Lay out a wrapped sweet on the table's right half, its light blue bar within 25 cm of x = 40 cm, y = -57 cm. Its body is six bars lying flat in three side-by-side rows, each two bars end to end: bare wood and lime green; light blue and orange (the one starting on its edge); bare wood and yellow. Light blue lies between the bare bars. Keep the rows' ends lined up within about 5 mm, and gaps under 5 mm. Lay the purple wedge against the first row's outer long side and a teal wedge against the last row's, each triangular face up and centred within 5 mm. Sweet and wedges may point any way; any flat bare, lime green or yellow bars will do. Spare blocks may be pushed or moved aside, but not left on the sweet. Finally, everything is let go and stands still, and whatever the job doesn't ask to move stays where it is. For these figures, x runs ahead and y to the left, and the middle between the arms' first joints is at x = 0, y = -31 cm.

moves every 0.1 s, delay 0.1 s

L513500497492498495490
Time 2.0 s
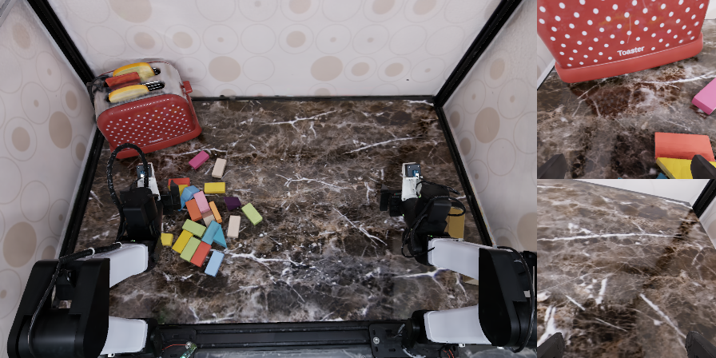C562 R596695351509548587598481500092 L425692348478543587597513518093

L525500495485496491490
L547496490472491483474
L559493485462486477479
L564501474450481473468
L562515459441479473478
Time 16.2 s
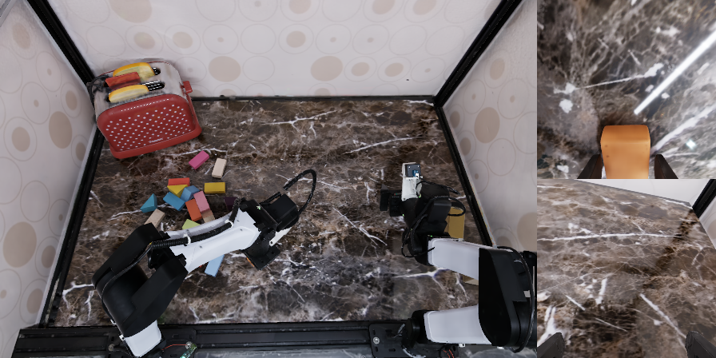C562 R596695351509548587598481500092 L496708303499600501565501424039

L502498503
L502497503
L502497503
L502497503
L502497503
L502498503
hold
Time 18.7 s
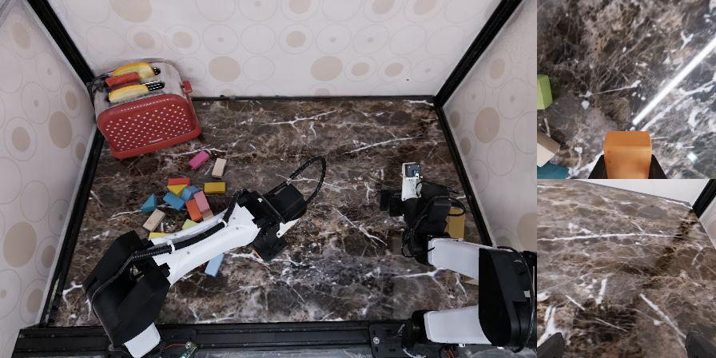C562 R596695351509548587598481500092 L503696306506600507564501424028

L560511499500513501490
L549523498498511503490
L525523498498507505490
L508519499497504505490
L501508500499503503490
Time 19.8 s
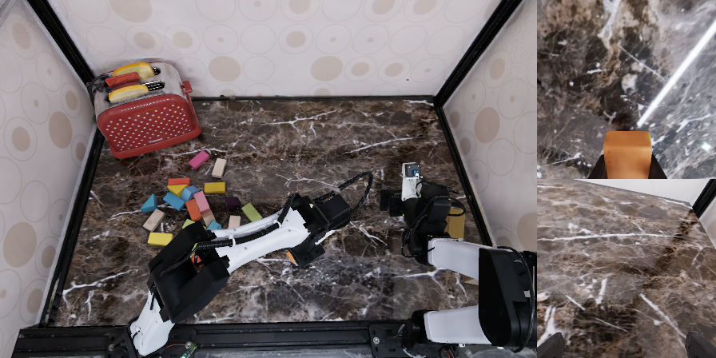C562 R596695351509548587598481500092 L523703305504600504553501415028

hold
hold
hold
hold
hold
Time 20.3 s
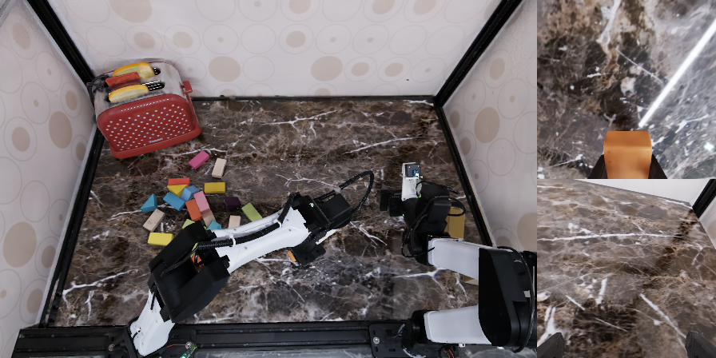C562 R596695351509548587598481500092 L524703305504600504552501414028

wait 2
L499502501
L498503502500499500490
L497507502
L496511501499499501490
L495514499498499503490
L494517499498499503490
L494515499498499503490
L494512499498499502490
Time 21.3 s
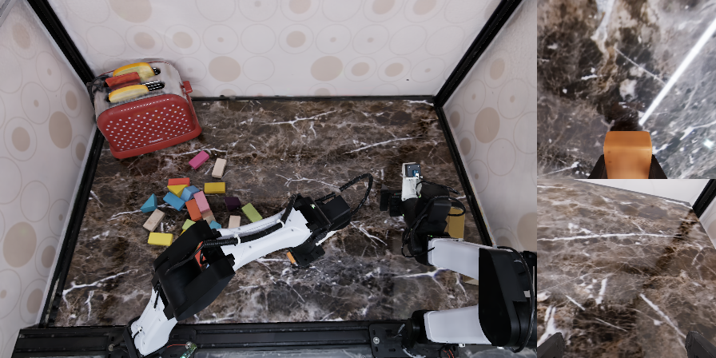C562 R596695351509548587598481500092 L523706305502600503552501414028

L495508499
L495506500
L495505500
L496506500
L496505499
L496505499
L496505499
L497503500
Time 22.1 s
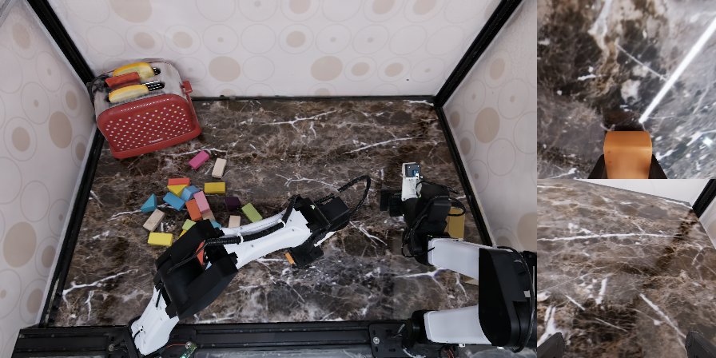C562 R596695351509548587598481500092 L522708305501600502552501415028

hold
hold
hold
hold
L501500500500500500518
L501500500500500500518
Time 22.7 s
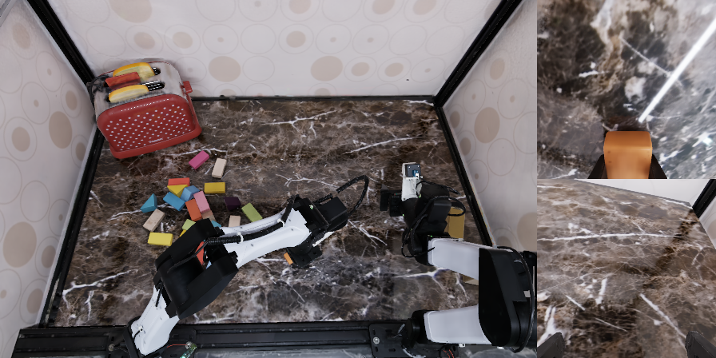C562 R596695351509548587598481500092 L522708305500600502552501415030

L503486502502500497513
L506471503505500493500
L507456504505500493500
L508440504504500494500
L500442510505510496500
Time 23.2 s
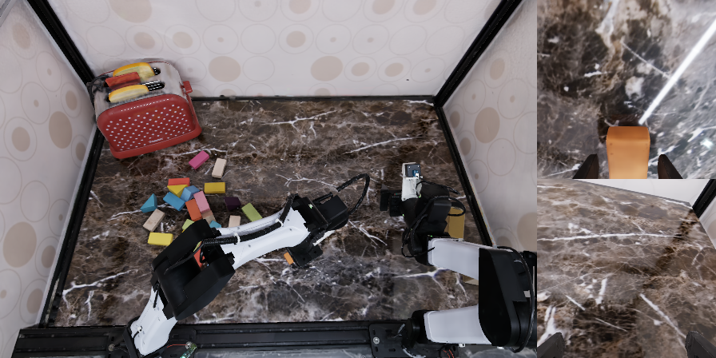C562 R596695351509548587598481500092 L522705305502600503552501415044

L491451515505520497500
L470468523506537502500
L460478532508551504500
L456483537510561505500
L457485538511567505500
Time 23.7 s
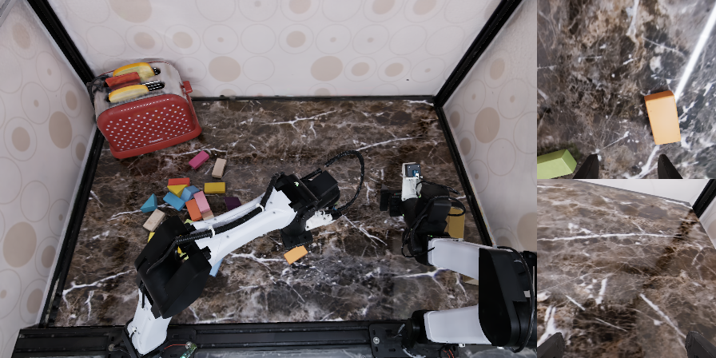C562 R596695351509548587598481500092 L515695314505600506522505403044

L461484539512571504505
L465484540513573503505
L469487536512571502500
L473490533511568502500
L485496521507550502500
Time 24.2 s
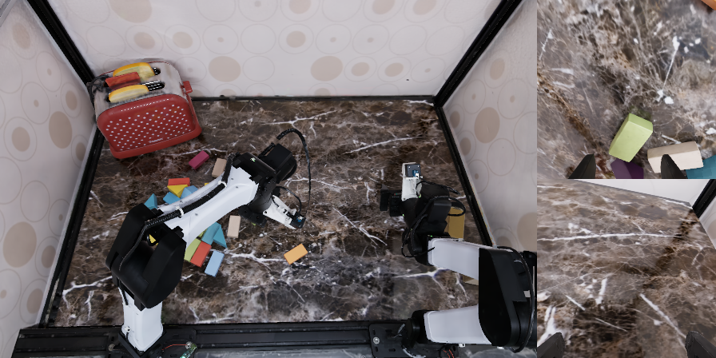C562 R596695351509548587598481500092 L497695329504599511447511416049

L494500511503532501500
L502498503501518499500
L505498499500511499500
L505498498499506498500
L505498497499504498500
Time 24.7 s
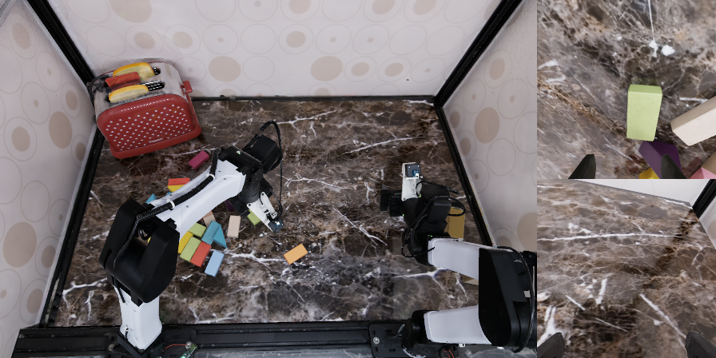C562 R596695351509548587598481500092 L492695335505599514423513438049

L505498497499503498500
L506498497499502498500
L505498497
L503498498
L502498499
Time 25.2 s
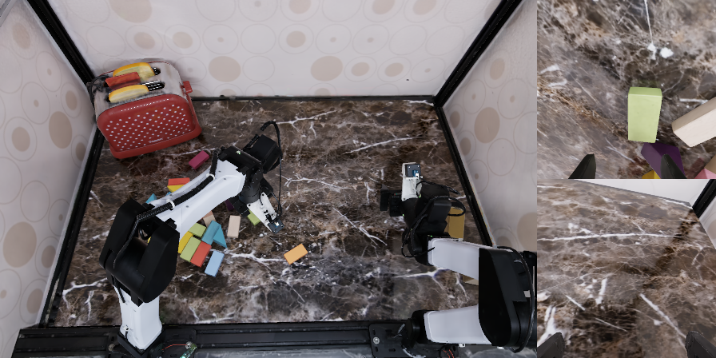C562 R596695351509548587598481500092 L493695334507599513422513439049

L501498500
hold
L501498500
hold
hold
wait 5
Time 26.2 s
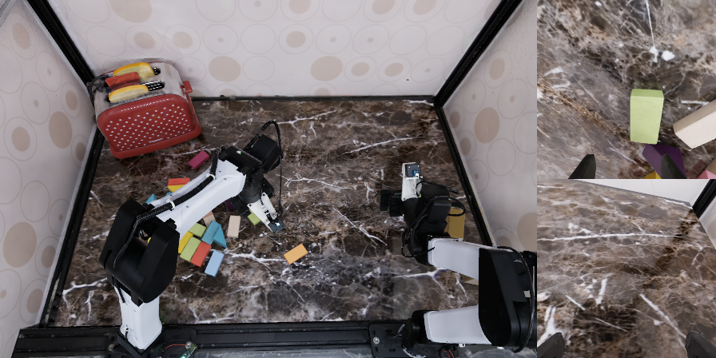C562 R596695351509548587598481500092 L494695334508599512421514440049

hold
L499512498497500502500
L499525495494501504500
L498533494492501506500
L496537492491500507500
L496529494493500505500
L496521495495500504500
L497512497497500502500
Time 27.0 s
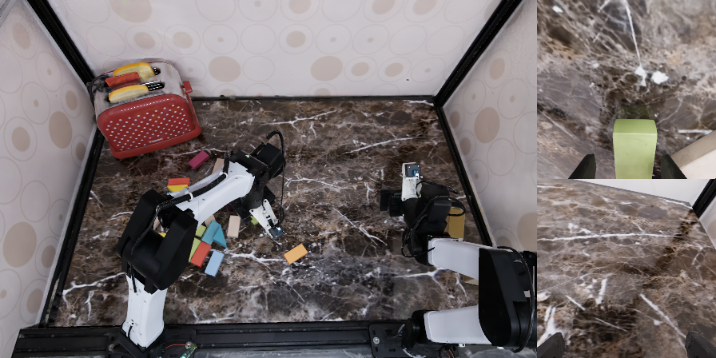C562 R596695351509548587598481500092 L493705332502600504421503439049

L498509498
L498507498
L498506498
L498506498
L498506498
L498506498
L499505499
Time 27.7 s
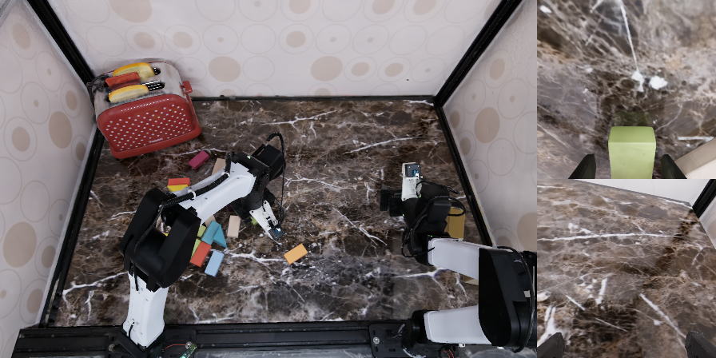C562 R596695351509548587598481500092 L493707332501600502420502439049

L499503499
L499502499
hold
hold
L499501500499500500472
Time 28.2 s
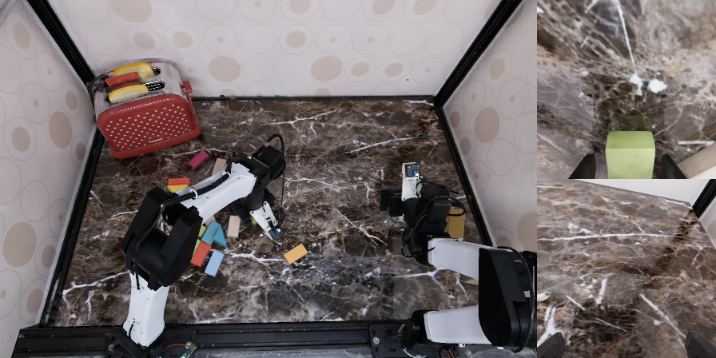C562 R596695351509548587598481500092 L493708332500600502420501439049

L499501500499500500472
L502487502503500498485
L504472504506500495493
L504449505506500496493
L504426506506500496493
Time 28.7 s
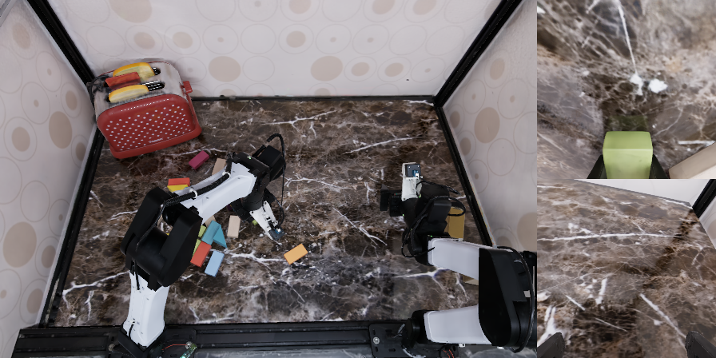C562 R596695351509548587598481500092 L493707332501600502420502439029

L510428501505490495490
L512443494503481495490
L516469478498463496490
L524485471496450495490
L531489471496439493490
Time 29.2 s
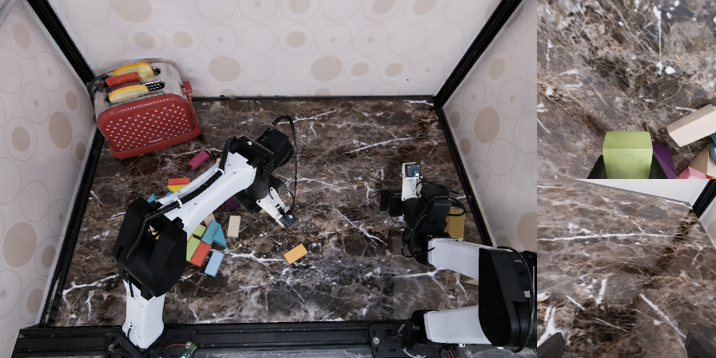C562 R596695351509548587598481500092 L498691331504600506434507426029

L534490473498433491490
L533491476498430491490
L533493478498428490490
L531497482499429490490
L528503485499430491490
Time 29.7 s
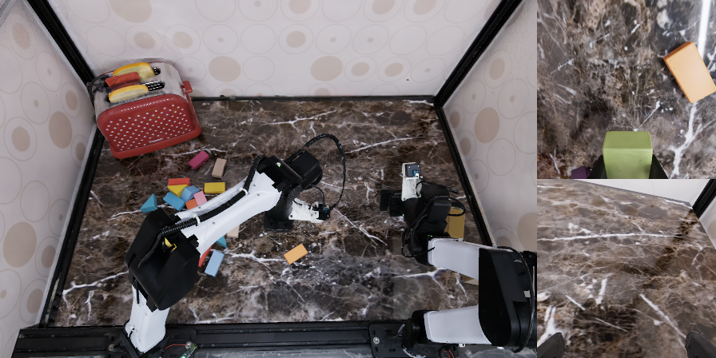C562 R596695351509548587598481500092 L511691319505600505502505400029

L520516490499449495490
L514528495498467499490
L508531500499481502490
L504528503499489502490
L503513504501494501490
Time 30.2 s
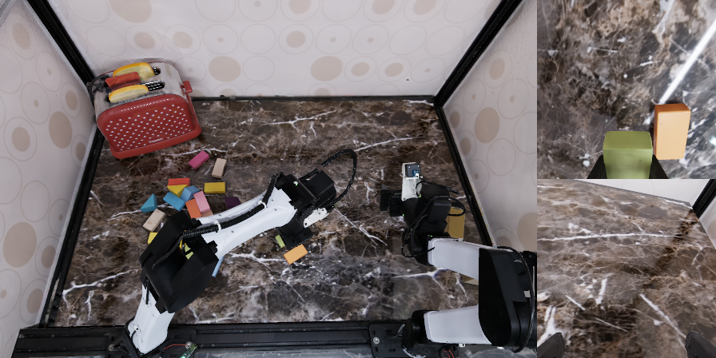C562 R596695351509548587598481500092 L517700314503600502549500413029

L504502505503496499490
L504497505503497498490
L504497505503498498490
L503497505503499499490
L503497504503499499490
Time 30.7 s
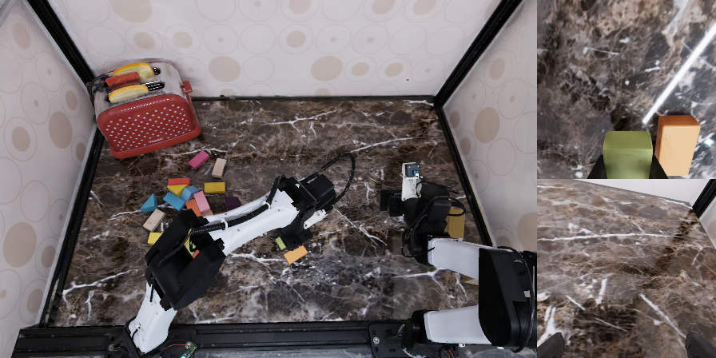C562 R596695351509548587598481500092 L517703314503600502551500414029

L502497504503499499490
L501497503
L500498502
L500498501
L500497501
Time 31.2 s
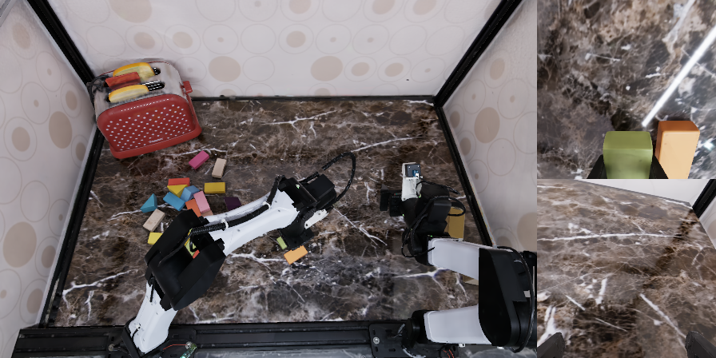C562 R596695351509548587598481500092 L518703314504600503552501415029

L500496501
L500496501
L500496501
L500497501
L500497500
L500497500
L499498501499499501490
L497500502
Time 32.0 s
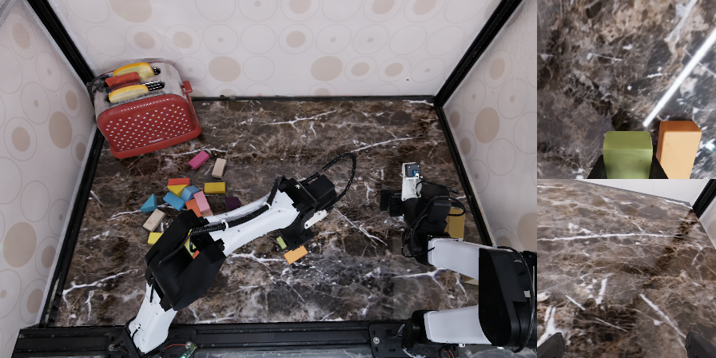C562 R596695351509548587598481500092 L518703314504600504552501415029

L497505502498499502490
L497508502498499503490
L497512500497500504490
L496515500496500505490
L496517500496500505490
L497518500496500505490
L497516499497500504490
L498513500497500504490
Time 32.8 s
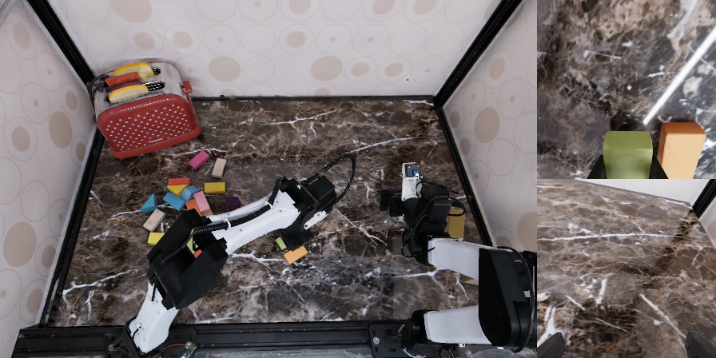C562 R596695351509548587598481500092 L517705314502600503552501415029

L498512500497500503490
L498512500497500503490
L498512500497500503490
L498510500498500503490
L498506500
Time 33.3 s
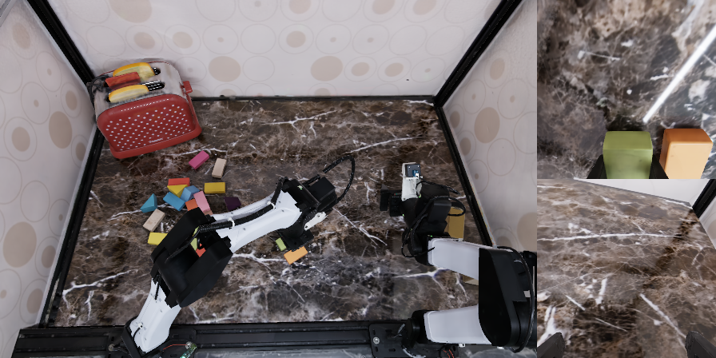C562 R596695351509548587598481500092 L517707314500600501552501415029

hold
hold
hold
L500500501500500500514
L500500501500500500508
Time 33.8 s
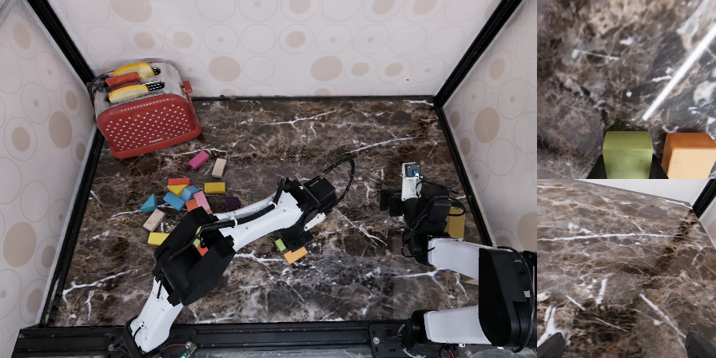C562 R596695351509548587598481500092 L517708314499600500552501415030

L502486503502500497505
L504472504505500494500
L505457504504500494500
L506441504504500494500
L495442508505492493500
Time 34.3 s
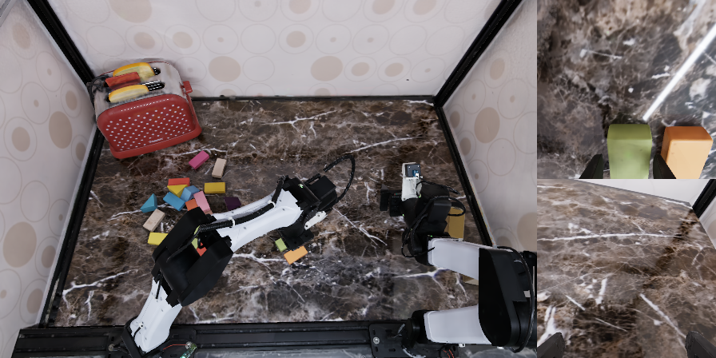C562 R596695351509548587598481500092 L517704315500600501552501415037

L480454508504484493500
L452472511503469493500
L436486516503456492500
L430492520504448489500
L435491526507445487500
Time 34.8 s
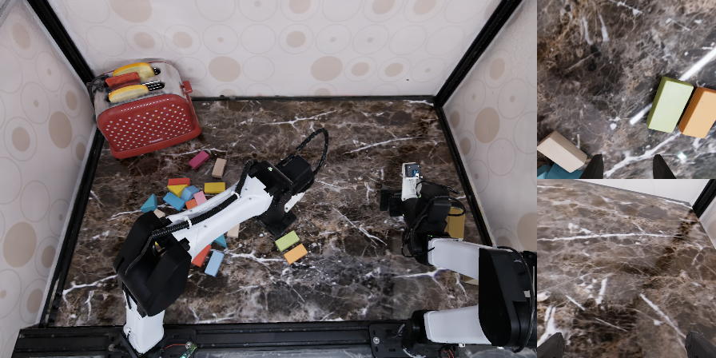C562 R596695351509548587598481500092 L502692319504600505576501435037

L449495526508450487500
L460500523508456489500
L479506515504471493500
L492508509502484496500
L502503506502493497500
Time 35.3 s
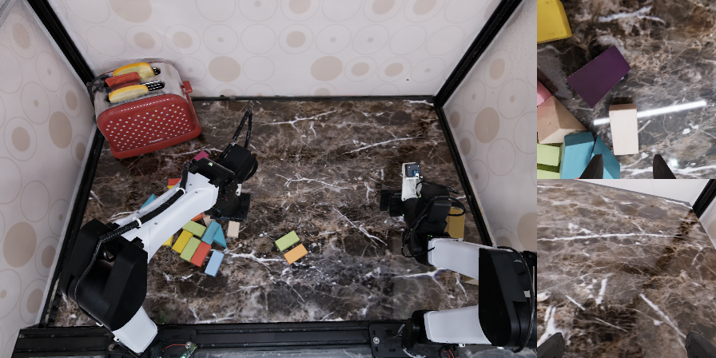C562 R596695351509548587598481500092 L480694327506599512599496486037

L504503502502497498500
L504503500
L503502500
L502502500
L502502500
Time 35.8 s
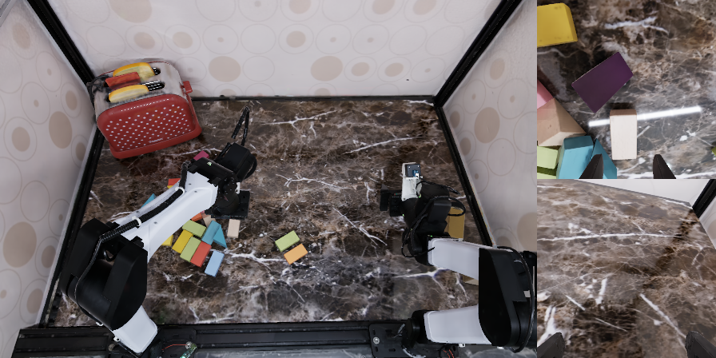C562 R596695351509548587598481500092 L480694328506599513599495490037

L502503499
L501502499
hold
L502499500
L501499499
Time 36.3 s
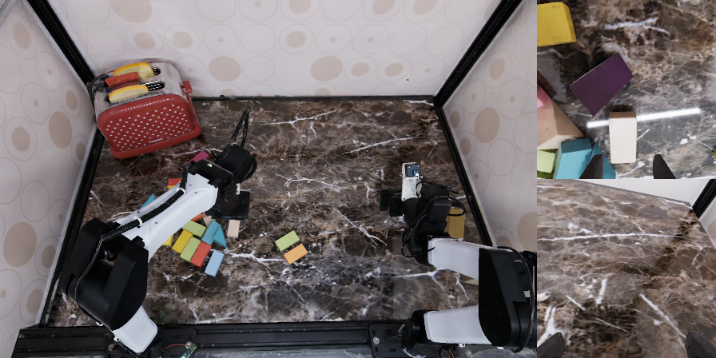C562 R596695351509548587598481500092 L480695328507599514599494491037

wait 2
L500498500
L500498500
L500511498497500502500
L500524495493500504500
L499532493490500505500
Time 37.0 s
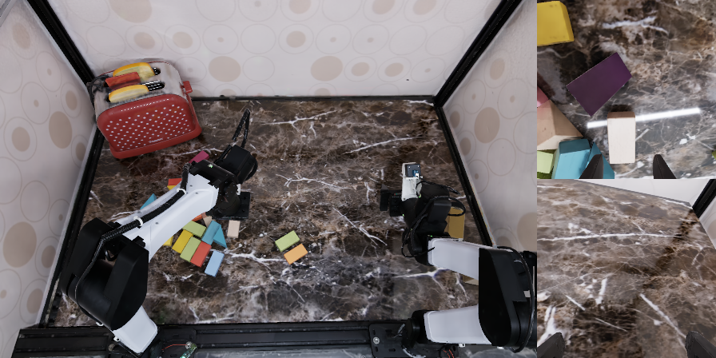C562 R596695351509548587598481500092 L481696327507599513599495491037

L497537492489500506500
L496529493491500505500
L497522494493500504500
L498514496495500502500
L499510497497500501500
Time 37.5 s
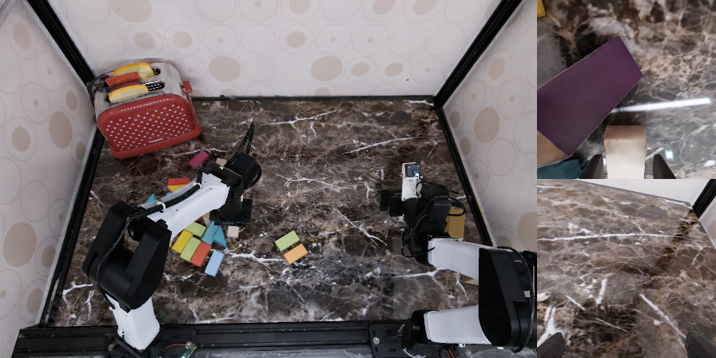C562 R596695351509548587598481500092 L480706325501600503600500491037

L499506498
L499506498
L499505497
L499505497497500501500
L499505497
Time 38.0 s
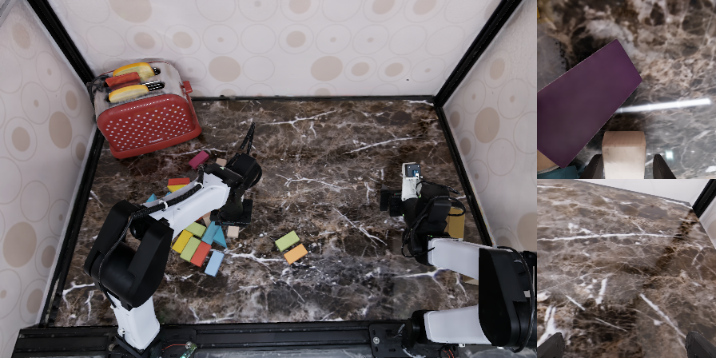C562 R596695351509548587598481500092 L480707326501600503600500491037

L498504497
L499502498
hold
hold
hold
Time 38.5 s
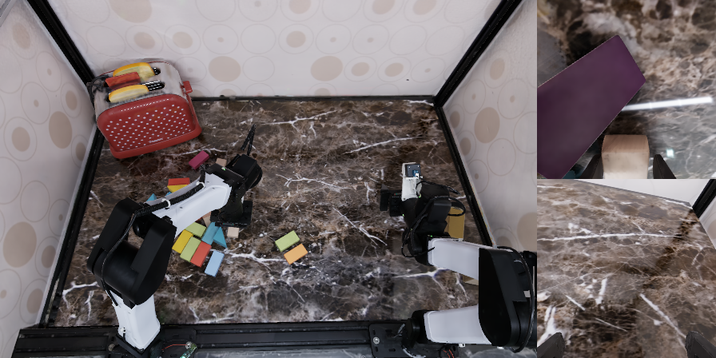C562 R596695351509548587598481500092 L480708325500600501600500491037

hold
hold
hold
hold
L500499501501500500483
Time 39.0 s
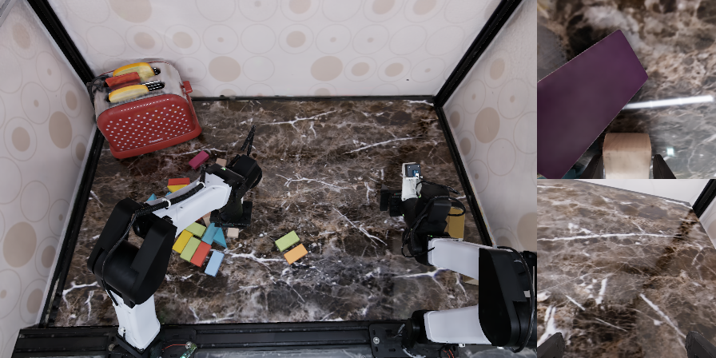C562 R596695351509548587598481500092 L479708325499600501600501491037

L500499502501500500483
L500499502501500500491
L501499501501500500493
L501499501500500500493
L501499501500500500493
L503485505505500497490
L505471508509500494490
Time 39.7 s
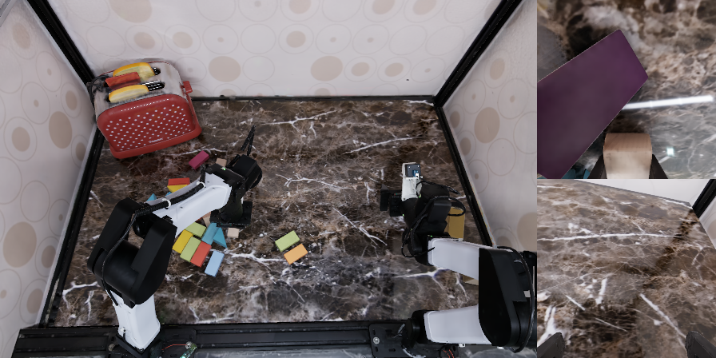C562 R596695351509548587598481500092 L479708325499600501600501491028

L506448509509500495490
L506428509508500495490
L516435506506506497490
L524454499503511498490
L542480490501523501490
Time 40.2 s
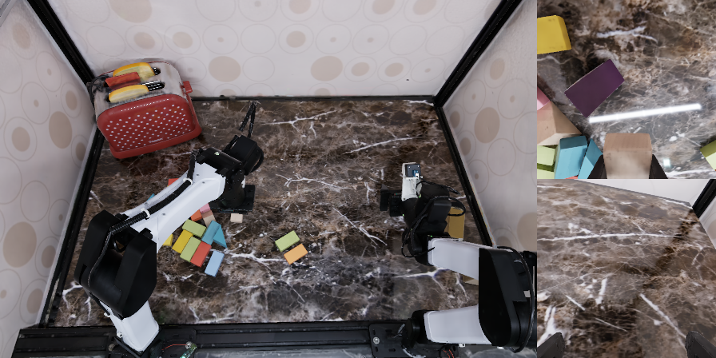C562 R596695351509548587598481500092 L484690330505599511599496489028

L558496488501532502490
L571504493503538502490
L575506496504541502490
L574503499505541501490
L574501501506542500490
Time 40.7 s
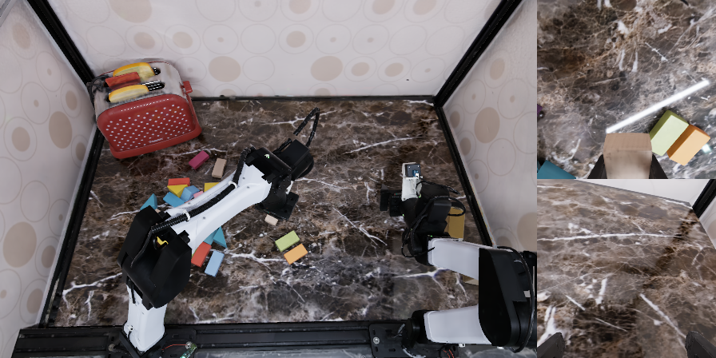C562 R596695351509548587598481500092 L511689327509599510586498450028

L564509498504540502490
L555518495503538504490
L527530492499526507490
L506537491496516509490
L492531492496508508490
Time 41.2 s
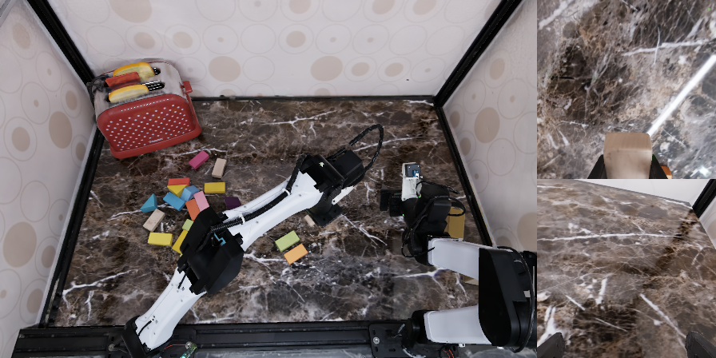C562 R596695351509548587598481500092 L535695326511599510557502418028

L491523496497504505490
L494514499498503503490
L498508502
L500505503
L500504503
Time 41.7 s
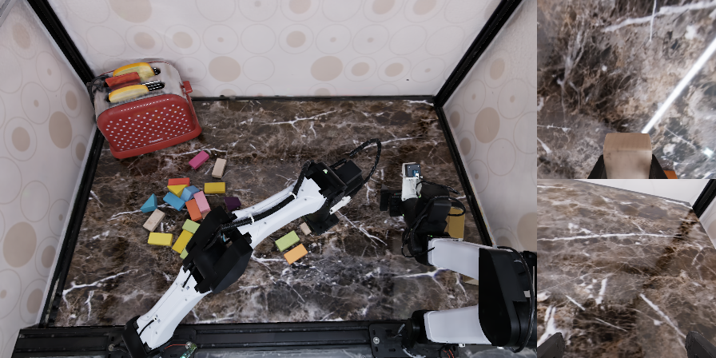C562 R596695351509548587598481500092 L533701323505600505553502415028

L500504503
L500504503
L500503503
L500502501
hold
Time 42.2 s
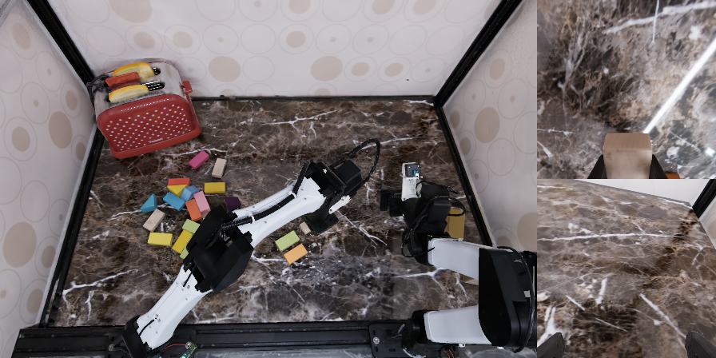C562 R596695351509548587598481500092 L533702324505600505552502415028

hold
hold
hold
hold
hold
hold
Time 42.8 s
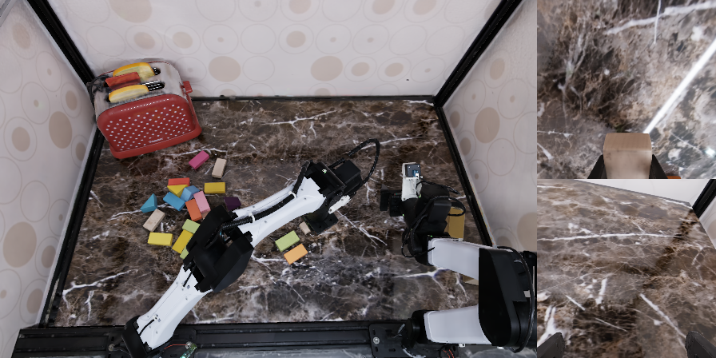C562 R596695351509548587598481500092 L533703324505600505552502415028

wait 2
L499501499
L497503497500500501490
L495506496499500502490
L495505496499500502490
L495505497499500502490
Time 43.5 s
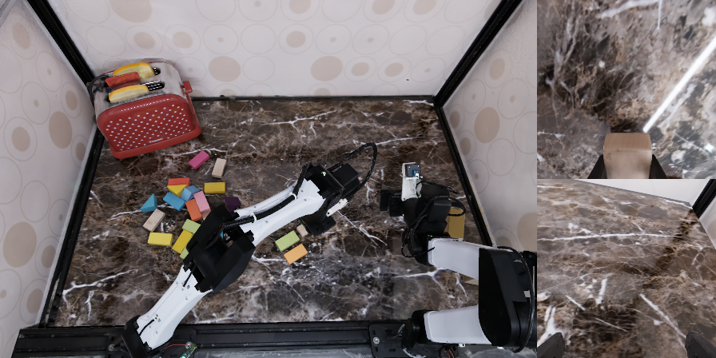C562 R596695351509548587598481500092 L531705323503600503552501415028

L495507496498500503490
L495506497
L496506497499500502490
L497506498
L499503499
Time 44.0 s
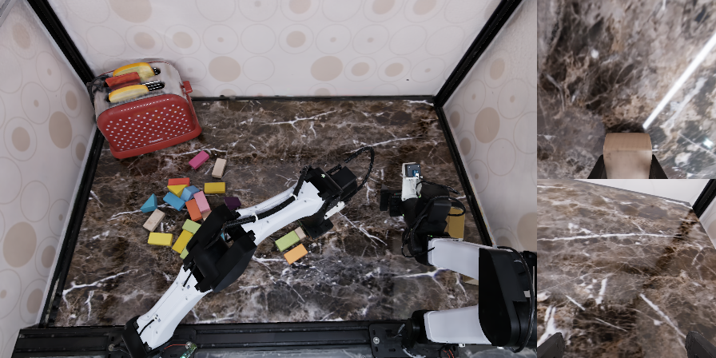C562 R596695351509548587598481500092 L530708322501600502552501415028

hold
hold
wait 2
L499501500500500501518
L499501500500500501518
L499501500500500501513
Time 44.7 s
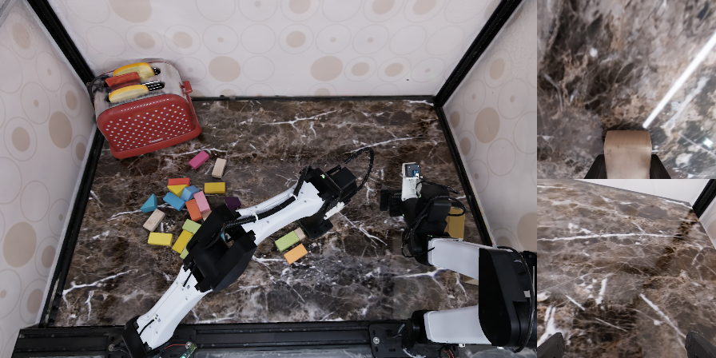C562 R596695351509548587598481500092 L530708322500600501552501415038

hold
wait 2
L502484502502500497500
L505470504504500494500
L506454504504500494500
L506438504504500495500
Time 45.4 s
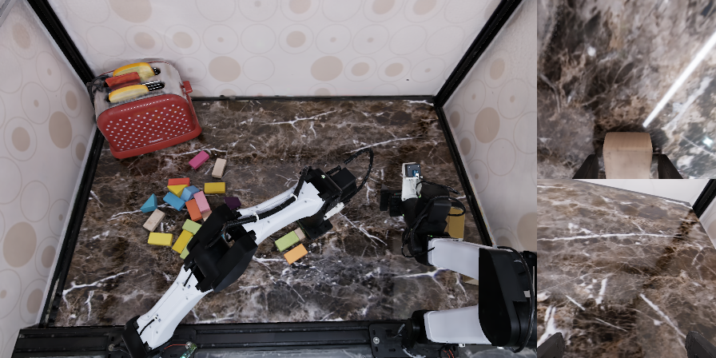C562 R596695351509548587598481500092 L529708321500600501552501415045

L493437511505502495500
L476449515504504497500
L446471522503509501500
L430481532504513502500
L423484539507518500500
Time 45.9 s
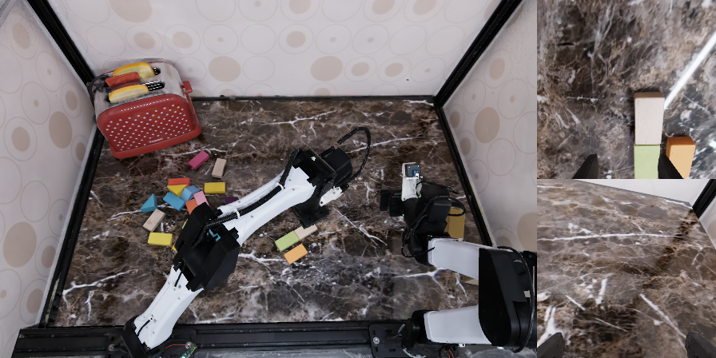C562 R596695351509548587598481500092 L522695326502600503549502413045

L429481544510521498500
L434480545512524496500
L437480545513525497500
L436483543512526498500
L434483544512526498500
